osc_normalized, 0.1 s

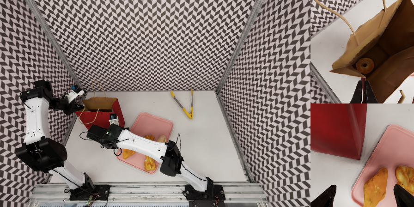R 252 157 176, 60 9 -79, 16 -99 1, 93. L 370 362 270, 46 -42 -78, -68 -73 -1, 2. Camera -104 -58 878, 63 1 -78, 0 -100 -2

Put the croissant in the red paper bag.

[-0.025, -0.016, -0.048, -0.008, 0.033, -0.047, -1.00, 0.000, 0.000, 0.000, 0.000, 0.000, 0.000, 0.98]
